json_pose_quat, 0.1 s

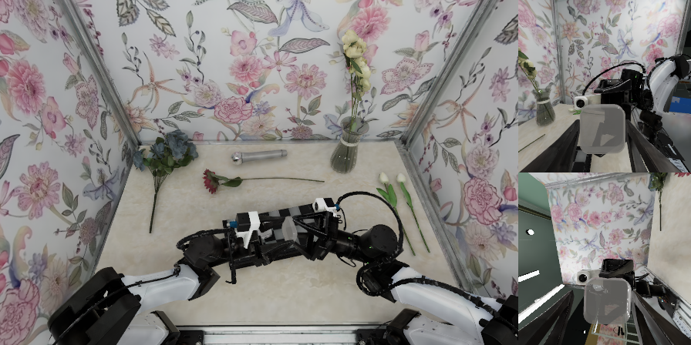R 199 -29 272, 25 95 16, -5 18 -98, 77. L 193 -7 271, 20 -95 24, -98 -20 2, 59. Camera -123 48 880, 63 1 -78, 0 -100 -1
{"right": {"position": [0.199, -0.029, 0.272], "rotation": [0.759, -0.638, 0.111, -0.064], "gripper": 0.077}, "left": {"position": [0.193, -0.007, 0.271], "rotation": [0.502, 0.485, -0.383, 0.605], "gripper": 0.059}}

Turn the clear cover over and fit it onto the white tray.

{"right": {"position": [0.199, -0.030, 0.273], "rotation": [0.759, -0.639, 0.109, -0.061], "gripper": 0.078}, "left": {"position": [0.192, -0.005, 0.276], "rotation": [0.504, 0.474, -0.383, 0.612], "gripper": 0.055}}
